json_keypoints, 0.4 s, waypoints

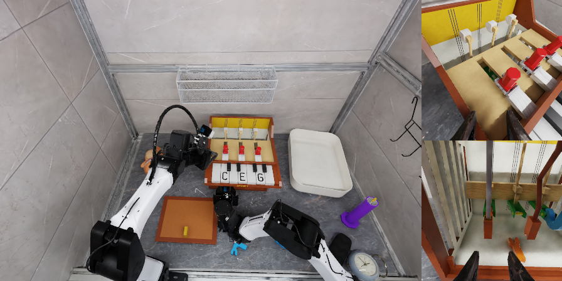R 372 82 82, 100 1 -7, 1 -100 4, 35. L 395 145 262, 62 -58 -53, -62 -78 12, 35. Camera -102 92 877, 67 7 -73, 8 -100 -2
{"right": {"points": [252.4, 81.3, 90.3, 371.8, 109.7, 81.1, 372.4, 54.8, 83.1]}, "left": {"points": [320.8, 214.5, 325.3, 378.4, 123.9, 264.9, 412.6, 166.9, 258.4]}}

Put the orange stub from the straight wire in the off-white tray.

{"right": {"points": [252.4, 81.2, 90.3, 371.8, 109.4, 81.2, 372.4, 55.1, 83.1]}, "left": {"points": [313.9, 201.3, 341.0, 373.3, 106.3, 289.6, 411.6, 147.5, 288.5]}}
